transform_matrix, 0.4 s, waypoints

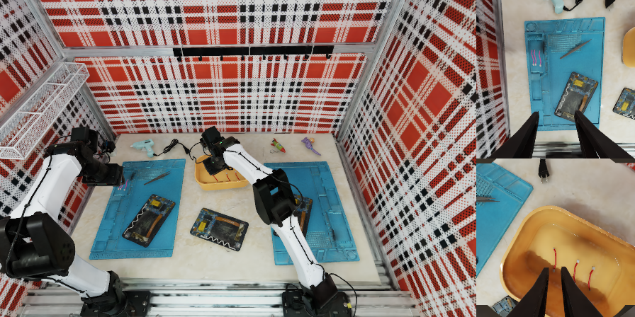R 482 32 82, 35 27 -90, 58 -81 -1, 17. L 340 360 192, 31 1 -95, 1 -100 -1, 52. Camera -135 -86 873, 65 2 -76, 1 -100 -2
right matrix: 0.732 0.582 0.354 0.482 0.517 -0.813 0.267 0.032 0.443 -0.013 -0.896 0.082; gripper: 0.017
left matrix: 0.952 0.005 0.305 0.340 0.002 -1.000 0.010 0.360 0.305 -0.009 -0.952 0.192; gripper: 0.052

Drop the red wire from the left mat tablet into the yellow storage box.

right matrix: 0.751 0.542 0.376 0.430 0.483 -0.840 0.246 -0.031 0.449 -0.003 -0.893 0.163; gripper: 0.039
left gripper: 0.053
